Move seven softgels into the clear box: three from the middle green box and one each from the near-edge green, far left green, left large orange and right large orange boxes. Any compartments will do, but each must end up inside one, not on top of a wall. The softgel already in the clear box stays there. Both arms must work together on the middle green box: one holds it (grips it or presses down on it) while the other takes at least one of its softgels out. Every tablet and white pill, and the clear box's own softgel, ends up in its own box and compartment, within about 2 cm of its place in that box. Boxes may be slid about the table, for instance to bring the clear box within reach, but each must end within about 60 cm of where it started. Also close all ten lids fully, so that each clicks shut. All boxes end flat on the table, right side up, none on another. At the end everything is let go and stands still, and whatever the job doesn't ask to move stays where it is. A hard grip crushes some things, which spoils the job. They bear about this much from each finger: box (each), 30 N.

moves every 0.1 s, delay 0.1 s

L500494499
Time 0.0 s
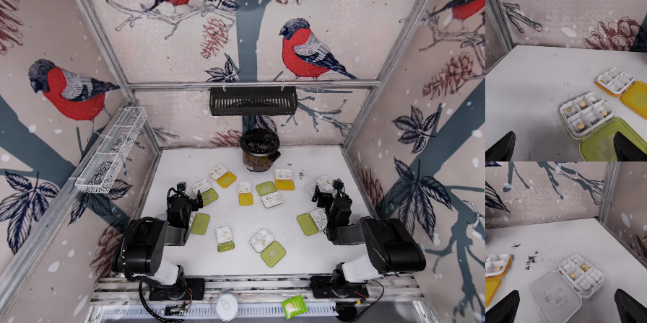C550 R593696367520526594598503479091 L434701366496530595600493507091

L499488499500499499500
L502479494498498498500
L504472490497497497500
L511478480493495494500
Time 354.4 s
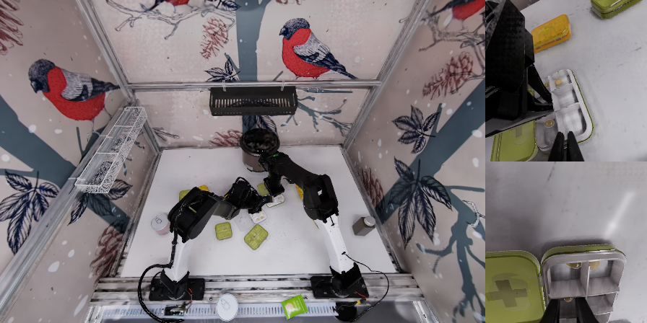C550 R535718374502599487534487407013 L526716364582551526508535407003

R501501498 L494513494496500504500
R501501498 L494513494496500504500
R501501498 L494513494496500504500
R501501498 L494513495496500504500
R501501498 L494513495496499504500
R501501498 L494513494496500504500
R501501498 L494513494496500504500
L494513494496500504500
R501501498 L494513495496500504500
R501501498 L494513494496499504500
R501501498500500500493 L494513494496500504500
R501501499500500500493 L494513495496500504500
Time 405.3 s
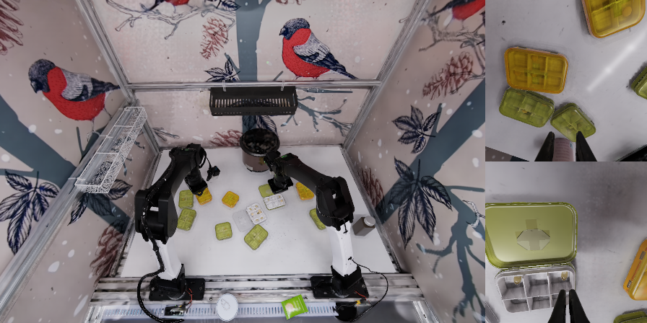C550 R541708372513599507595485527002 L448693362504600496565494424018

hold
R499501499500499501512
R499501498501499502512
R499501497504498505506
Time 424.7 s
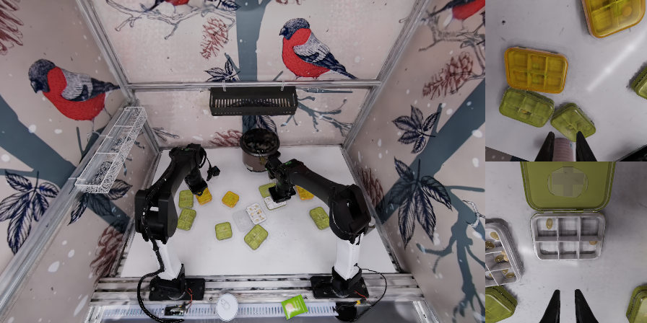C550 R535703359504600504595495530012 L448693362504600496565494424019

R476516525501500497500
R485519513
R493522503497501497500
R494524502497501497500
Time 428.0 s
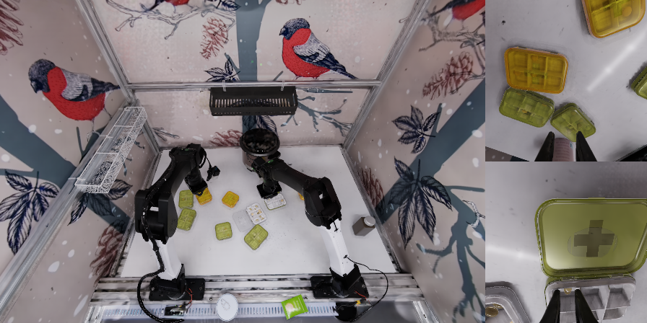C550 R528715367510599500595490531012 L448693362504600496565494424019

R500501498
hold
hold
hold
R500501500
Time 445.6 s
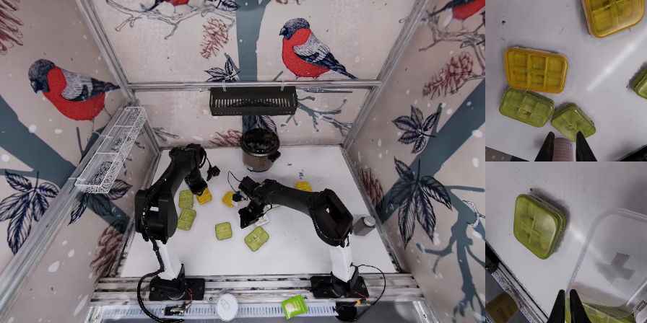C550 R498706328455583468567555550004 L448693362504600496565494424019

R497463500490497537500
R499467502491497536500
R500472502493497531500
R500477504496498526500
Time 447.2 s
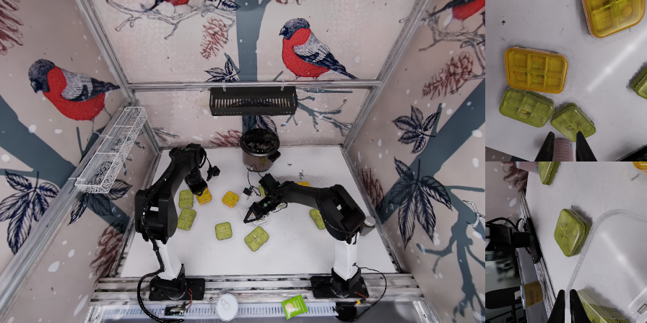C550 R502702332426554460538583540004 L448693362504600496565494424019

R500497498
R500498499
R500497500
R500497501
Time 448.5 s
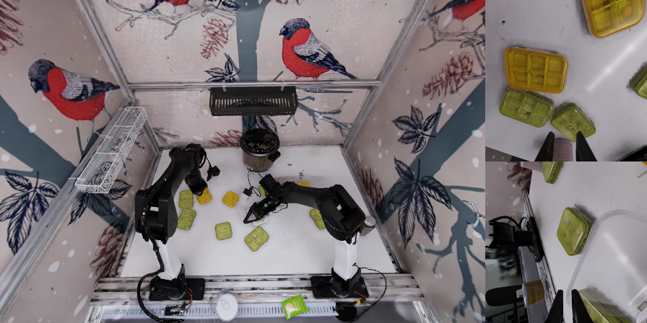C550 R502702332425552459537584539013 L448693362504600496565494424019

R499497500
R499498500
R499498500
R502495502501501500529
R505492503501502501529
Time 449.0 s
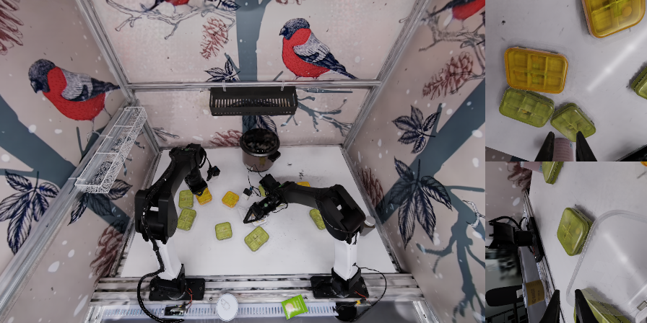C550 R502701332425552459537584539026 L448693362504600496565494424019

R511487507502504500516
R517486509502506499500
R516493508502507494500
R514502506503507489500
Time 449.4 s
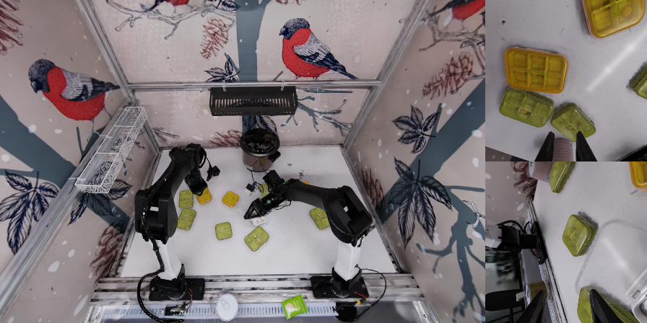C550 R505694335421551466536583542041 L448693362504600496565494424019

R509513505505507480500
R507519507508509474500
R502516509512510468500
R501510511516511464500
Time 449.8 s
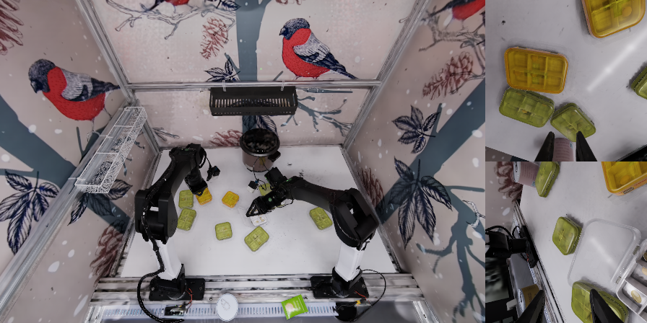C550 R506696336431567474553572545041 L448693362504600496565494424019

R500506513519512463500
R503506513520513462500
R505508512520514461500
R506509513520514461500
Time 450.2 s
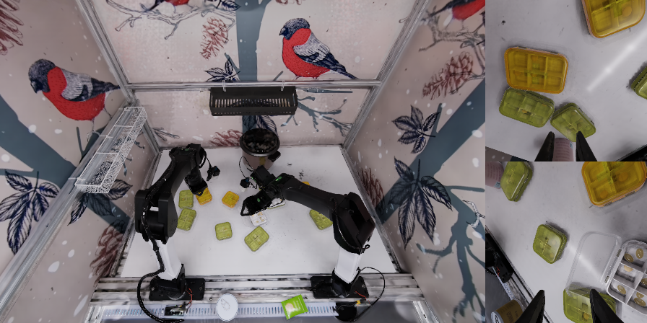C550 R500692337453588494573543553041 L448693362504600496565494424019

R506513513519515461500
R508520513519516460500
R509523510518515460500
R509520508519514462500
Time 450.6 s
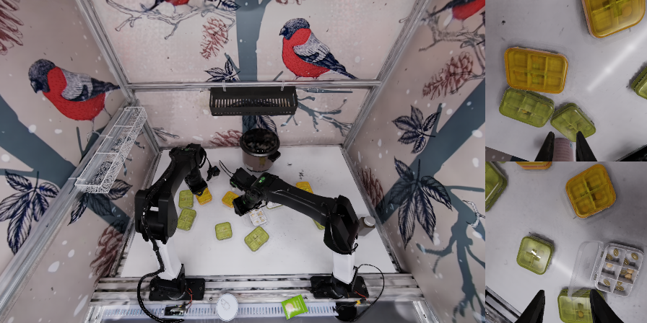C550 R494690338480597514585510552041 L448693362504600496565494424019

R509518506516511466500
R510517504514509470500
R512517502509507476500
R512517500506505480500
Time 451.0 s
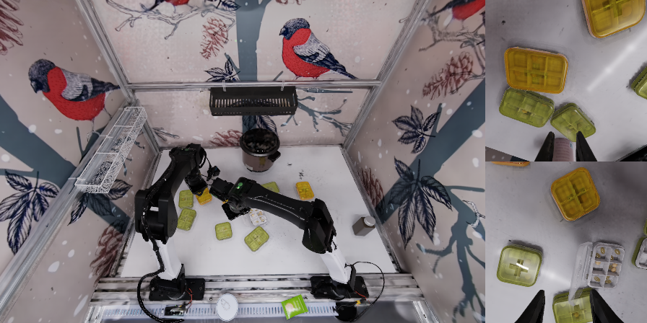C550 R490692337503596526587484548041 L448693362504600496565494424019

R513515501504504485500
R511514502504503488500
R510514503503503490500
R507514504504502492500
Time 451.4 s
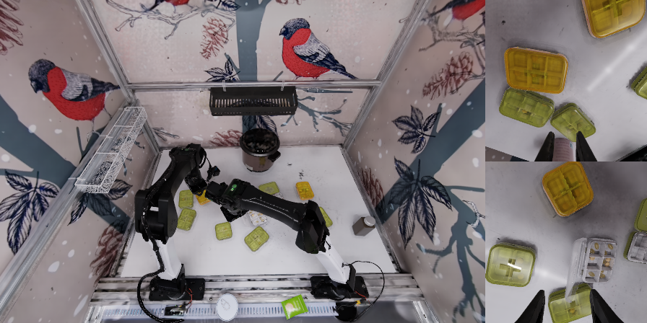C550 R491693336509596527586479546041 L448693362504600496565494424019

R505514504504502492500
R505515504504502493500
R505514503503502493500
R504509503502501495500
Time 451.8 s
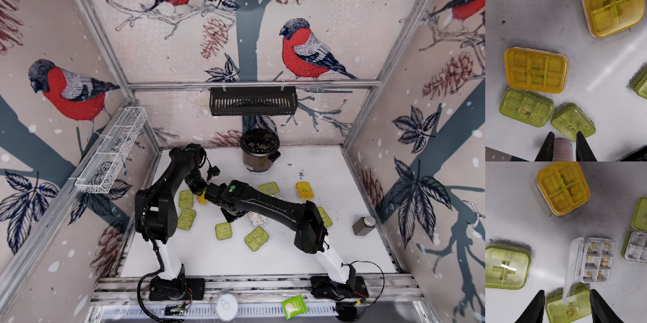C550 R492695337514595529586474545041 L448693362504600496565494424019

R503504502501501497500
R502500501
hold
hold
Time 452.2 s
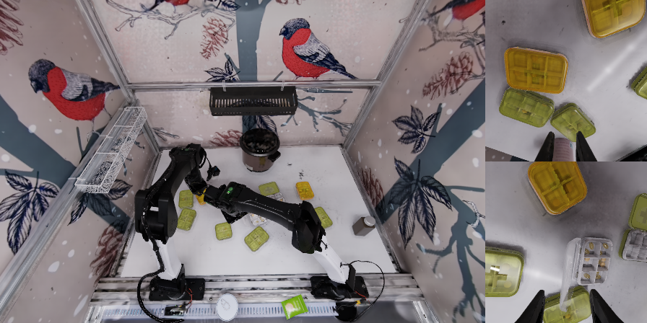C550 R493697337517594530585471544041 L448693362504600496565494424019

hold
R499498500
hold
hold
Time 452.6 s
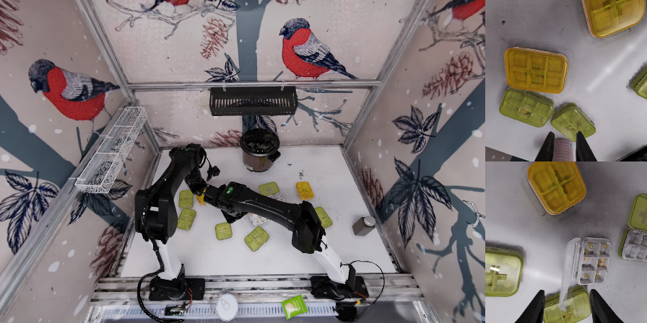C550 R493696338517594530585471544042 L448693362504600496565494424019

hold
R502499501500504502500
R504499502500508502500
R507503502499509501500
R509507503498509499500
R510516503497506497500
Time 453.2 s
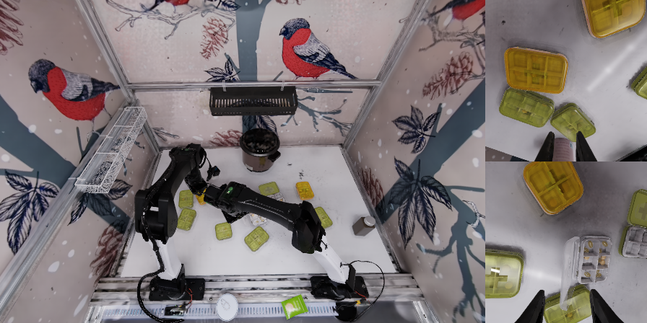C550 R493696337518594529588472539042 L448693362504600496565494424019

R512524505496505494500
R512527504495503494500
R512527502495503493500
R513518502496503495500
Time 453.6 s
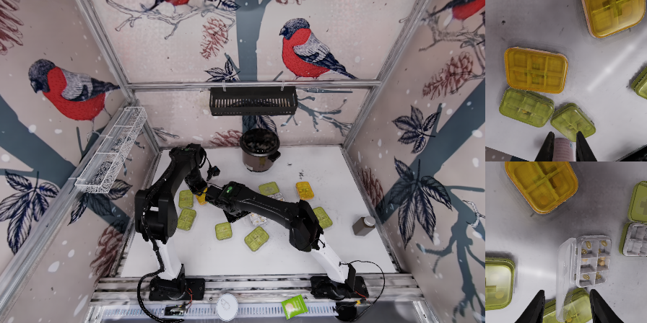C550 R495702339523594526588469536042 L448693362504600496565494424019

R514510502497503497500
R517503502497504498500
R519498503498504499500
R520491504499504500500
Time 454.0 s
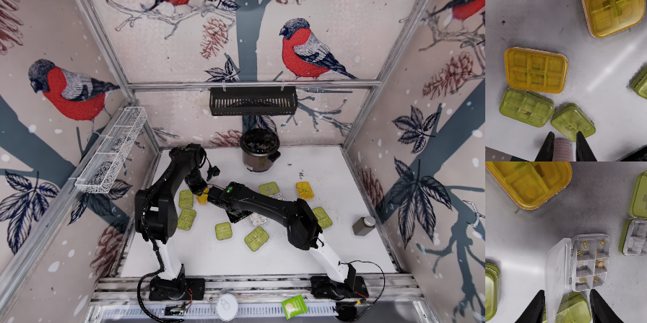C550 R499705340527593524587466535042 L448693362504600496565494424019

R521486505500505501500
R521481506500505503500
R523480507501506503500
R521483505500505502500
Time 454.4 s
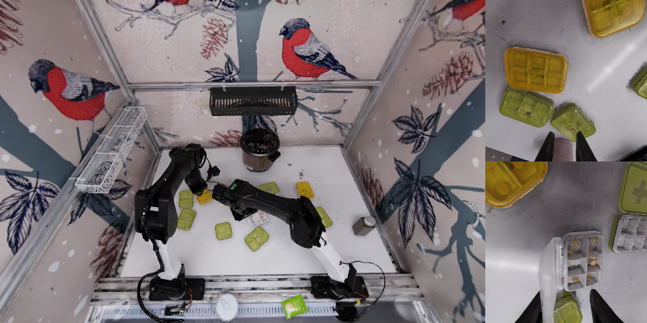C550 R504703342529593522588465531042 L448693362504600496565494424019

R517487504500504502500
R511491501
R508493499
R505492499
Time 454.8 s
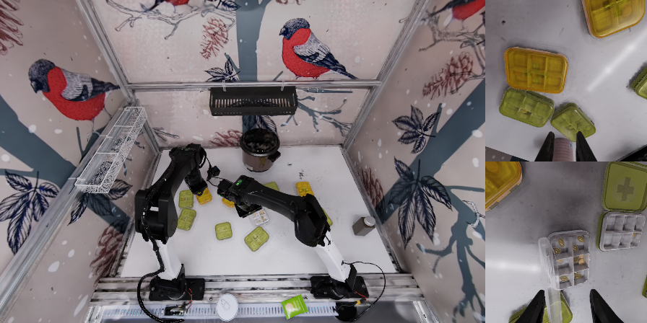C550 R507702344530593521589465529042 L448693362504600496565494424019

R504491499
R504491499
R504491499
R503492499
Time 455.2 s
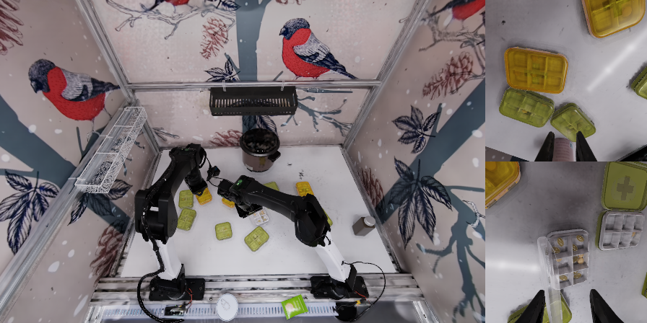C550 R508701344530593521589465529042 L448693362504600496565494424019

R502495500
hold
R500502499
R499502499
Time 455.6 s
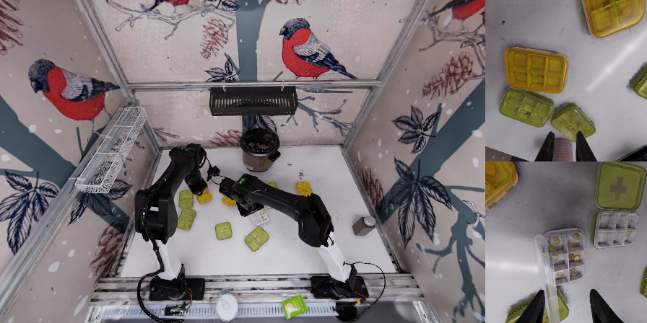C550 R509700344528594521590467528042 L448693362504600496565494424019

R499502499
hold
hold
hold
hold
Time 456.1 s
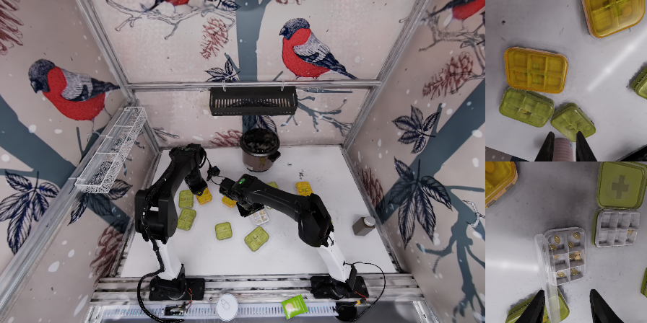C550 R509700344528594521590467528042 L448693362504600496565494424019

R503501502
R507502503500500499500
R516503507499501498500
R523502511499502498500
R527504513499503498500
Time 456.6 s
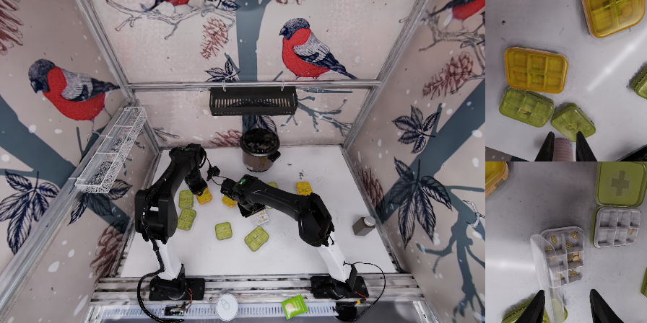C550 R512702345530593519590466526042 L448693362504600496565494424019

R527506513498504497500
R522511511498504497500
R518515509497503496500
R513519505496502495500
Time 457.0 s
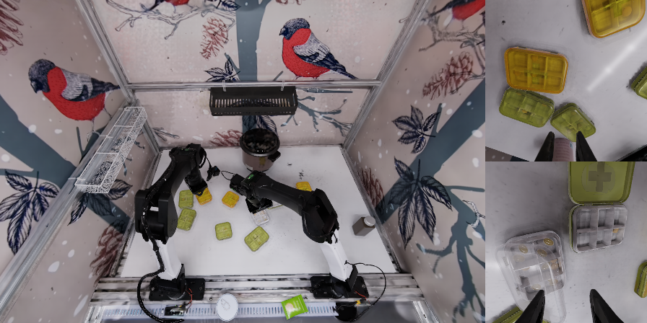C550 R521705349534593514591464521042 L448693362504600496565494424019

R510521504495501494500
R507525502495500494500
R505528501494499493500
R504525501495499494500
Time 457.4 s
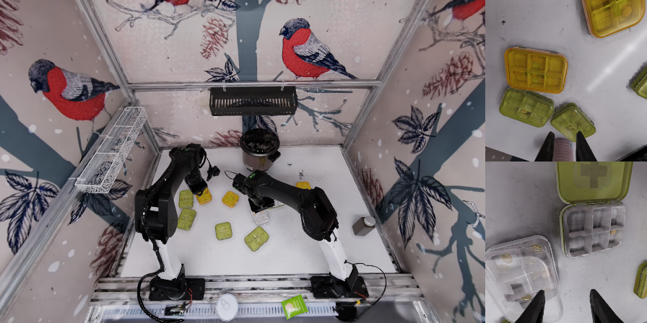C550 R523708350536592512590462520042 L448693362504600496565494424019

R503521501496499495500
R503518501496499496500
R502515501497499496500
R502514501497499496500
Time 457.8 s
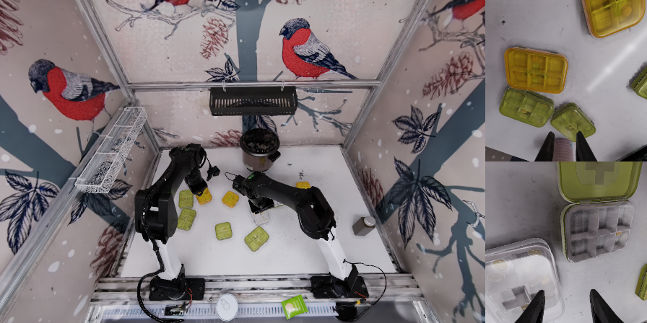C550 R523710350538592510590461520042 L448693362504600496565494424019

R502512501497499497500
R501511501497498497500
R501508501498499498500
R501505501
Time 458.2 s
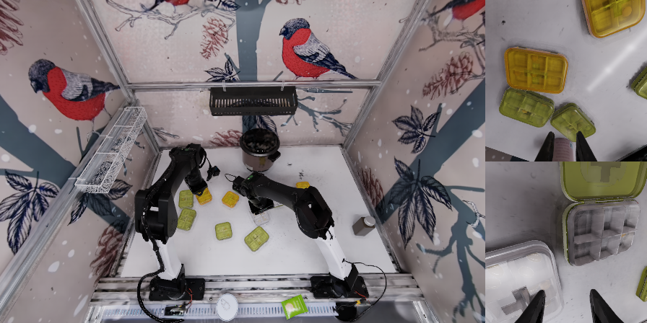C550 R523712350539591509589460522042 L448693362504600496565494424019

R501505500
R501505500
R501505500
R501505500
R501505500
R501505500
R501504500
R501504500
R501504500
R499499500
R497493499
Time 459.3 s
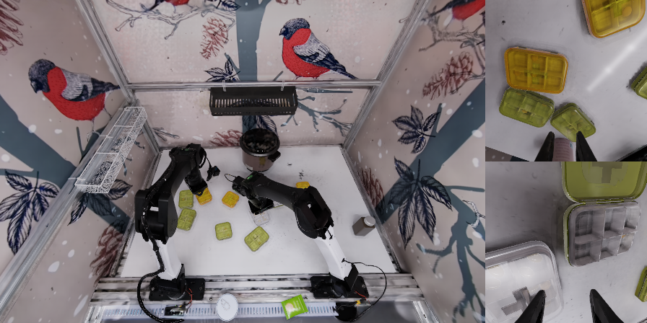C550 R523712350540591508589459522042 L448693362504600496565494424019

R495483499500499500500
R493473498500497501500
R494472499497489501478
R498473500494481501478
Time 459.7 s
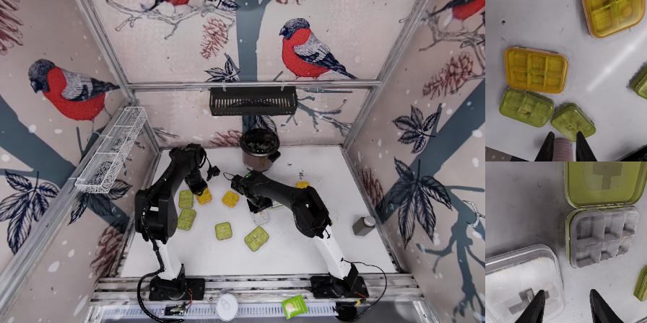C550 R521710352539592509588460524032 L448693362504600496565494424019

R500480505488467501488
R499483511485456502500
R497483523484444505500
R494485531484436507500
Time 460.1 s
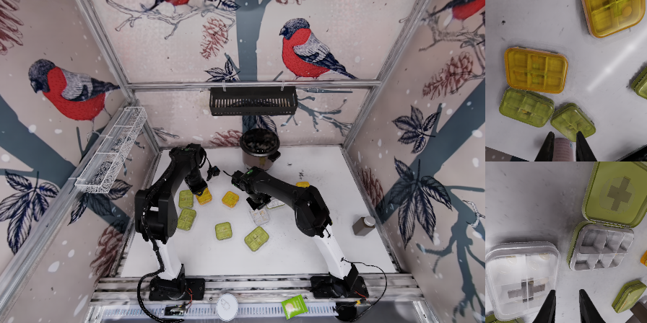C550 R522708355535593510574466558020 L448693362504600496565494424019

R490486535487431509500
R486487536489428510500
R484488536492427509500
R483489537495427509500
